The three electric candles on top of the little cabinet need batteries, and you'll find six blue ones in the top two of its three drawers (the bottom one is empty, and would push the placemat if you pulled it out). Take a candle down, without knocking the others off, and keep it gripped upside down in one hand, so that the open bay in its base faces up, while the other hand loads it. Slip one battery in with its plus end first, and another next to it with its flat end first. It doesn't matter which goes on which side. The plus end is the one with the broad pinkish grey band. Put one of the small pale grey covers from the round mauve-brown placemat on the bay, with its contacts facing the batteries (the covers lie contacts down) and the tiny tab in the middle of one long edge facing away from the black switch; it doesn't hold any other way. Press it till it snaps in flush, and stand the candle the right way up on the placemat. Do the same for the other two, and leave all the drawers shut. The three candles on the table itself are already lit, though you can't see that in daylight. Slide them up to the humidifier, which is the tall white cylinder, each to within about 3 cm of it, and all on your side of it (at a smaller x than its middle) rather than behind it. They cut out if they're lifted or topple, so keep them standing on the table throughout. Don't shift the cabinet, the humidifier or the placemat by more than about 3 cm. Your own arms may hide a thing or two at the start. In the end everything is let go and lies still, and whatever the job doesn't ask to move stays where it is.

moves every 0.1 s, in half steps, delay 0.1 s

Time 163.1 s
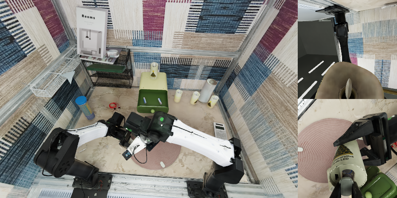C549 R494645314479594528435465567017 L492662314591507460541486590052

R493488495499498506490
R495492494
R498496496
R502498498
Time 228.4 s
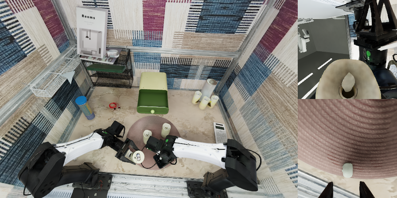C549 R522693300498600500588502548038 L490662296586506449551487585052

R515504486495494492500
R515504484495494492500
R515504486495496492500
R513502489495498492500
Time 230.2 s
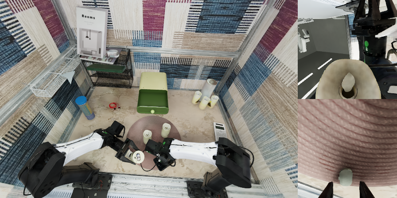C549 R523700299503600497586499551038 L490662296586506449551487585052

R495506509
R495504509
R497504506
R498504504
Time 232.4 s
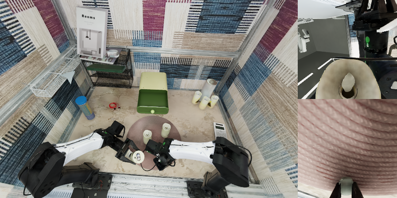C549 R523702300502600498586499551016 L490662296586506449551486585052

R519392490497478492490
R500350496504462502490
R490326499509448507490
R481328494511432507490
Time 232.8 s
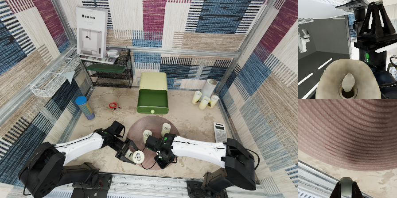C549 R524691299505600496582498558016 L490662296586506449551486585052

R480340486512420503490
R480364482514412499490
R482384482516408494490
R482408484517408492490
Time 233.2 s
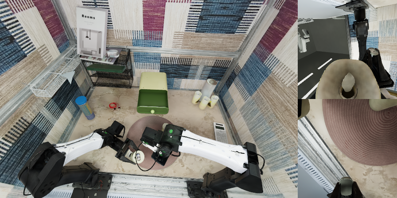C549 R515662299494600505552498585016 L490662296586506449551486585052

R480424486517408488490
R477434486519408488490
R475438486519406490490
R475444486521406490490
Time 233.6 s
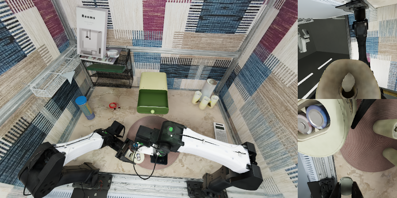C549 R510651298493599511510490599016 L490662296586506449551486585052

R475450488521406490490
R475456488521406490490
R475460488523406488490
R475464488525408487490
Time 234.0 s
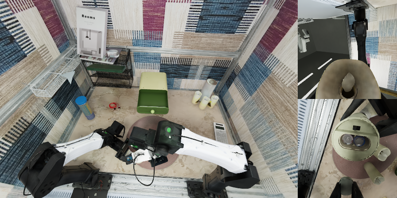C549 R504644296489598516465481592016 L490662296586506449551486585052

R475468488525408487490
R475472490525408487490
R475474490527408485490
R475476490527408485490
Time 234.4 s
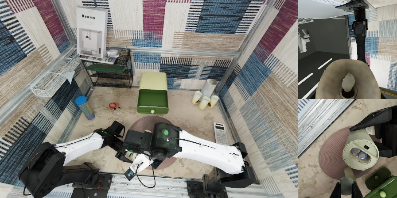C549 R499640295486597521428476565016 L490662296586506449551486585052

R477478490529408485490
R479480492528410483490
R477480492529410485490
R473482491529414485490
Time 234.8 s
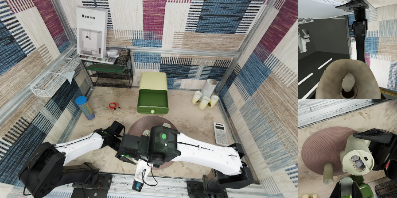C549 R496639294484595525406478526017 L490662296586506449551486585052

R473486491527418487490
R473488493523432492490
R471490495522444496490
R480502498516462496490
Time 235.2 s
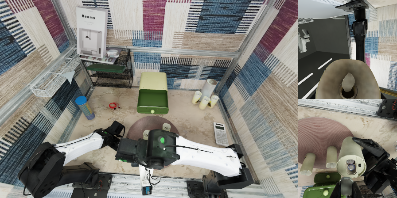C549 R494638293481594528402483491016 L490662296586506449551486585052

R488514499512474495490
R494516501506486497490
R498510502504492500490
R498498500504496504490
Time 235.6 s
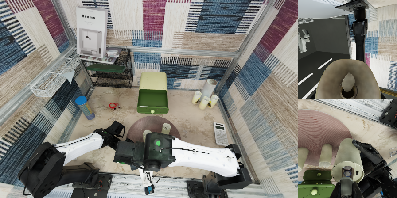C549 R491642293481594530404488474017 L490662296586506449551486585052

R500490500
R502486502503498506490
R504486500
R504486500
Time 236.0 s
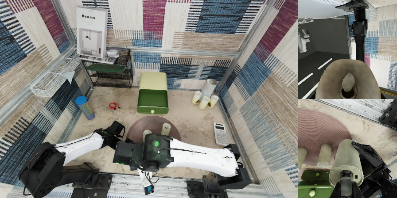C549 R491643293480593530404489473017 L490662296586506449551486585052

R506484499
R506484499
R504486500
R502492500
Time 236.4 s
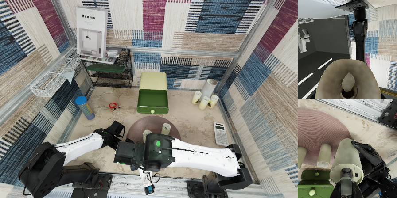C549 R491642293479593530405488473017 L490662296586506449551486585052

hold
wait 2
R496508500
R492516501500502498490
R492520501
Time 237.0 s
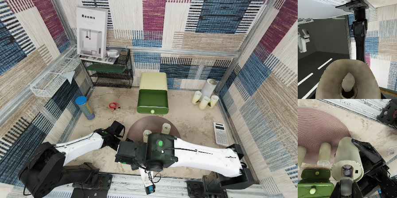C549 R491641293478593531405487473017 L490662296586506449551486585052

R492522503
R492520501
R494514501
R494508501
